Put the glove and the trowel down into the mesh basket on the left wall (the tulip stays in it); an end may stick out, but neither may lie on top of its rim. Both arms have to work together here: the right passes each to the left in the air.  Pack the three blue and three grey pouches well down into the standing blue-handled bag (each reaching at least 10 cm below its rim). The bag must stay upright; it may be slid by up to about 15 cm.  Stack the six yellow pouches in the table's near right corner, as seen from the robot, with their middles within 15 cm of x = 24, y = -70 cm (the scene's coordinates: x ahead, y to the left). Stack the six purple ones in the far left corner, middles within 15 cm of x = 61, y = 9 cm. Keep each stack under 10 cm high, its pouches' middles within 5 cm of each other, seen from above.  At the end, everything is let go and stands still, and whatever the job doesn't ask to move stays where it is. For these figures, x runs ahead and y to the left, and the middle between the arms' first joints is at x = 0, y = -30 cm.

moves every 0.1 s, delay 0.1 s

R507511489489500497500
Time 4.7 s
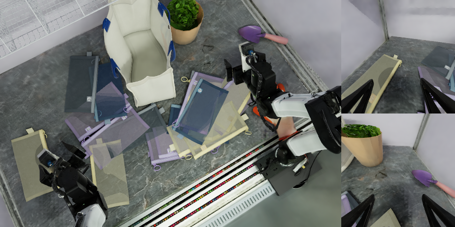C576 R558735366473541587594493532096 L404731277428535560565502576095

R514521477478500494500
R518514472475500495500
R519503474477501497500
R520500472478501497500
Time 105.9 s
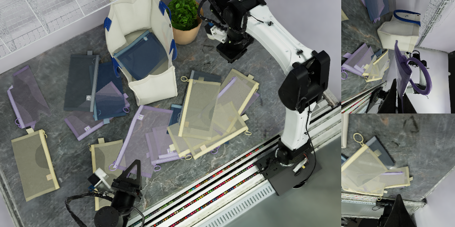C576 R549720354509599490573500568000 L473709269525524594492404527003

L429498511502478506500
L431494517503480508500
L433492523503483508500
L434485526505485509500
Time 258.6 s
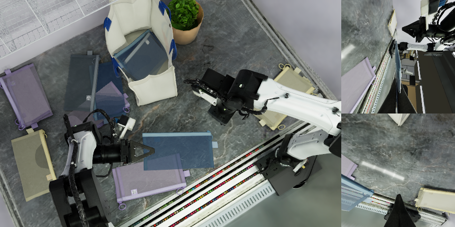C576 R536721314491599506564501577000 L486719278598519508519402503003

R493479535507514504500 L497507497501502503500
R498486512506506502500 L499506497501502503500
R498485508505504502500 L499505498501502503500
R497485509506503502500 L499504500
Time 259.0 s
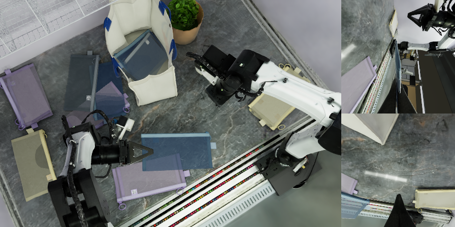C576 R535719324490599509575501566000 L485720277598520507520402504003

R497485509506503503500 L499503501
R497487508506502502500 L499502502
R499491505504502502500 L499502503503500501500
R499493503503501502500 L499501503503500501500
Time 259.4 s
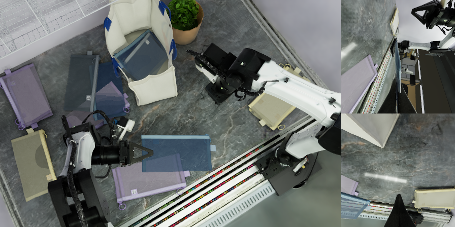C576 R534716325490599513576500565000 L485721277598521506521402505003

R500495502 L499501503
R499495501 L499500503
R499496501 L500500502
R499498501
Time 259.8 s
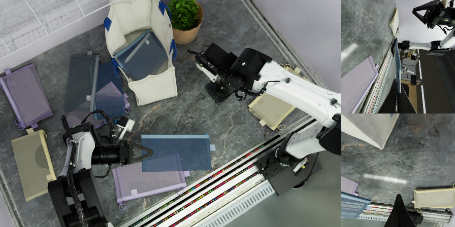C576 R534715326489598514577499564000 L485721277597522506522402503003

hold
hold
hold
hold
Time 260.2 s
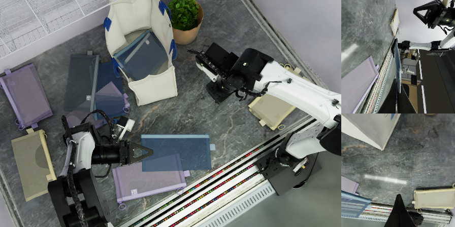C576 R534715326488598515577499564000 L485721277597522506522402503003

hold
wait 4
L495478506502497506500
L491457512504494512500
L489437516509491516500
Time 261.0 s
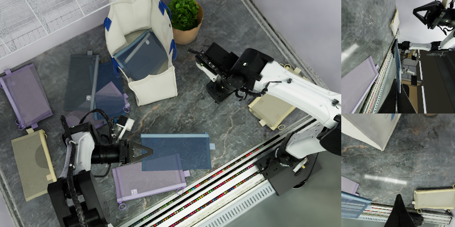C576 R534715326488598515577499564000 L484719278597524508524403502003

L488430517510489517500
L490435516508487515500
L491440518506486513500
L493442522506485513500
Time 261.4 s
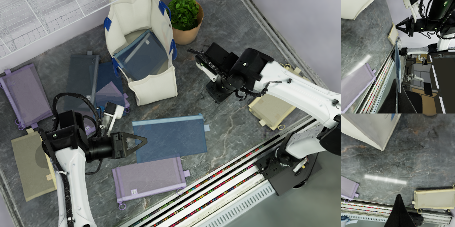C576 R534715326488598515577499564000 L482693283589539523542410488003

L494439526508485513500
L494438531510483512500
L495438535511481512500
L492440542512478512500
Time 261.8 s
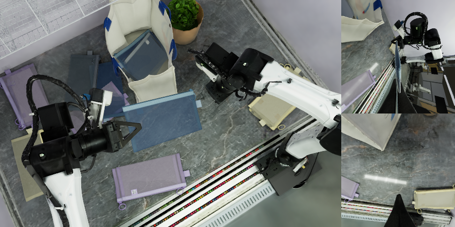C576 R534715326488598515577499564000 L480671288579547540555418486003

L489440548513475512500
L484447554513472511500
L479457560512469511500
L475477567509469512500
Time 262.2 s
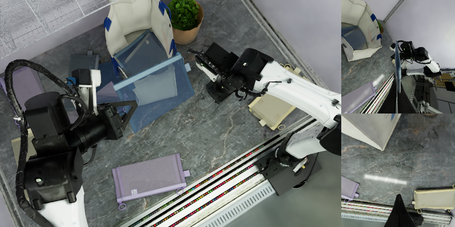C576 R534715326488598515577499564000 L479650297562548562568428488003

L473488571509469514500
L472499570508470517500
L472504567508470519500
L477510563506473520500
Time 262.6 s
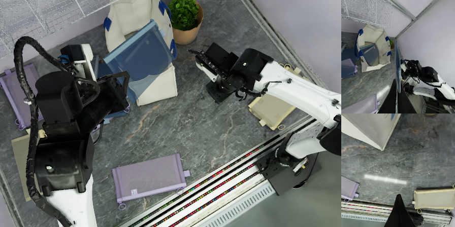C576 R534715326488598515577499564000 L475646312537552577579438503003

L481514560505476521500
L491526552500482514500
L500538545496487508500
L504547539492490502500
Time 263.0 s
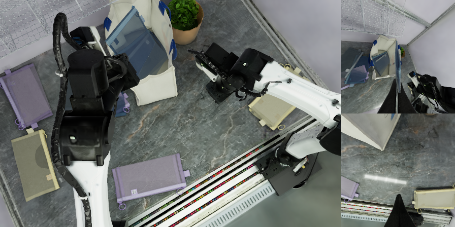C576 R534715326488598515577499564000 L473653324515558580586452518003

L507551538491492499500
L505555542491491497500
L502556545492489497500
L497552550495487498500
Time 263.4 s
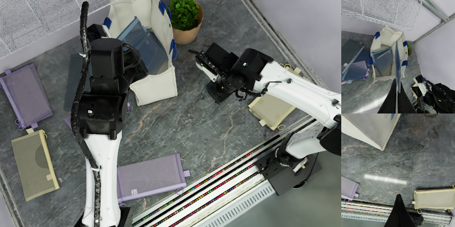C576 R534715326488598515577499564000 L475668332511568573584454530003

L494546553499485499500
L495541555503486500500
L497540555505487501500
L505546549504491502500
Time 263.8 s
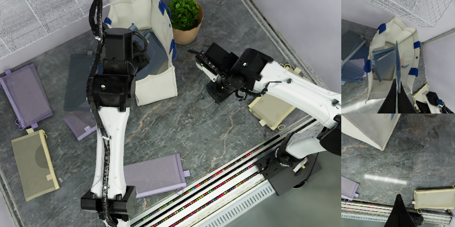C576 R534715326488598515577499564000 L474684343505574568578455543003

L511553542502495503500
L510540531502497503500
L506526524503497503500
L501514520504497502520
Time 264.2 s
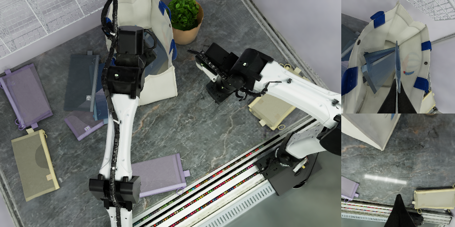C576 R534715326488598515577499564000 L476696350502575566577457547003

L499509518505497502520
L499509517504497502512
L499510517504498502500
L500511514503498502500
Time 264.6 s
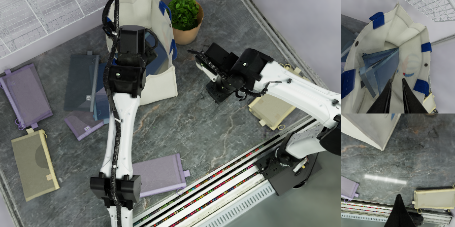C576 R534715326488598515577499564000 L476696352501574567577457547022

L501508511
L502503506
L501500503
hold
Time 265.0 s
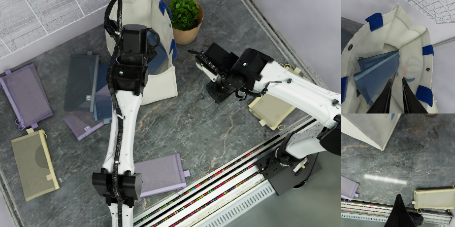C576 R534715326488598515577499564000 L476698355499572569577457547022

L500503499
L500503498
L500503498
L500502499
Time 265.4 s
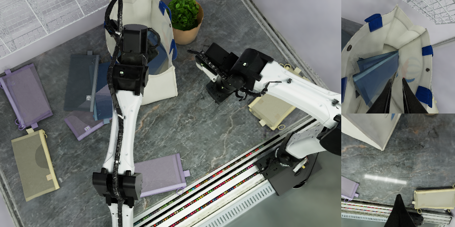C576 R534715326488598515577499564000 L476699355498572569577457547022

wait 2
L500486496502501500500
L500472493505501500500
L500457487507504500500
L500443480508506500500
L499430468509512499500
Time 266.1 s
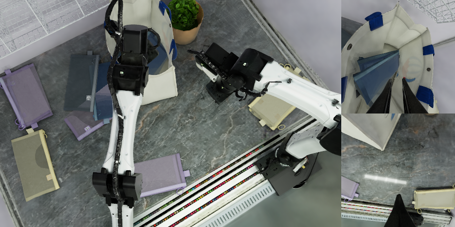C576 R534715326488598515577499564000 L476698355499572569577457547022

L497424458509516499500
R500508480500490501500 L489437443504519496500
R500516460500479503500 L478454433498520493500
R490523445500473501500 L473476427494521491505
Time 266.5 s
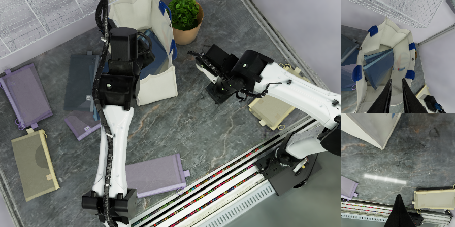C576 R535717323488598514574499567000 L475681344510569572581452534022

R476522443500471501500 L475489425493522490505
R460522448500472500500 L483502425492523488506
R457526449499474498500 L488506427494523487500
R456530449499474496500 L490513431495522486500
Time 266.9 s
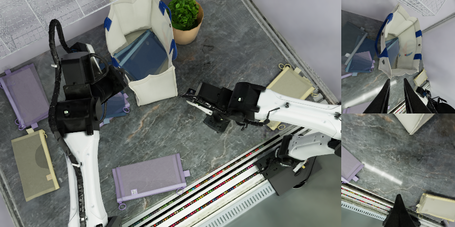C576 R529724303486599509548499588000 L463682323526574562580447530028

R457530447499474496500 L491520433496521486500
R457527446499472497500 L495525435497521486505
R456524446498471499500 L497528437498520485505
R455525446498471500500 L500527437499520485505
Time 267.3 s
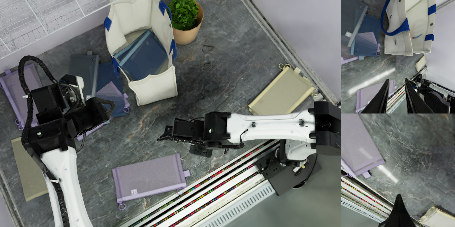C576 R519735285492600505519497598000 L456695304544576548576440526032

R456527446498472499500 L501527438500519484500
R463529454498478500500 L503526438501518484500
R469529463499484500500 L504527438502517484500
R481526479499492501500 L503529439502516484500
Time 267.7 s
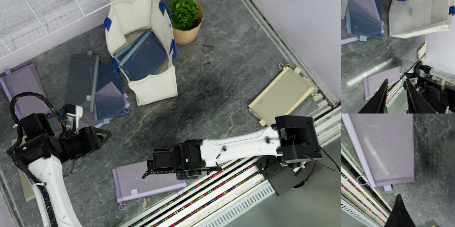C576 R507744269493600501491498600000 L452710286560572536570432521036

R487523490499497501500 L502532441501515484500
R492519496 L500536442501515483500
R497519498 L500537442501514482500
R505521499500500497500 L501535444501511480500
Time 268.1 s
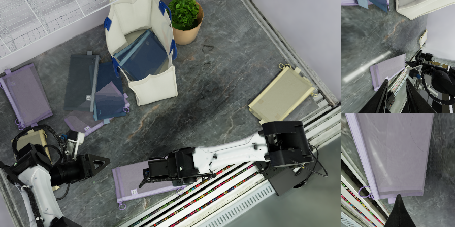C576 R504749266491600501487498599000 L449725268573564526562423516036

R510521499500500495500 L502532445500509479500
R509516499500500496500 L505515462501507484500
R506512499499500497500 L508499478502505489500
R502510499 L509486491503504494500
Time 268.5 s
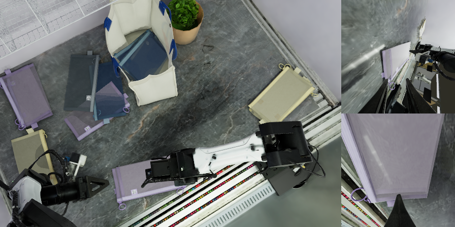C576 R506752266493600501487498599000 L447739254583552520550415514036

R502508498 L509482494502502494500
R502508498 L509482495500500493500
R502508498 L509482495499500493500
R502508498 L509483496498499493500
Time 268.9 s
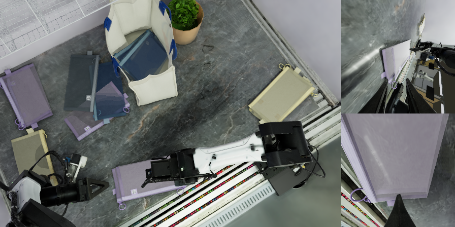C576 R506752266493600501487498599000 L447739253584552519551414509036

R502508499 L508485497498499494500
R502507499 L506488498499499496500
R502507499 L504491499499499497500
R502507498 L502494500
